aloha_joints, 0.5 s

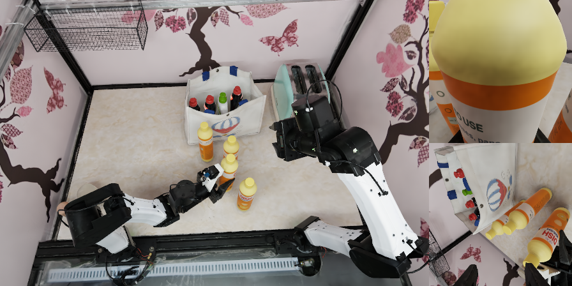R joints 29 66 95 -77 0 105, 226 -178 357, 58 33 -74, -75 -12 -65, 46. L joints -62 91 23 59 -7 -1, 206 -50 144, 56 -81 -15, -83 -56 -2, 46. Camera -136 -8 962, 50 -1 -87, -4 -100 -2
[-1.079, 1.584, 0.398, 1.037, -0.122, -0.009, 0.52, 0.505, 1.144, 1.661, -1.349, -0.001, 1.833, 0.51]

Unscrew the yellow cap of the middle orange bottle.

[-1.025, 1.258, 0.459, 0.577, -0.155, 0.395, 0.03, 0.848, 1.349, 1.829, -1.509, 0.004, 1.920, 0.52]
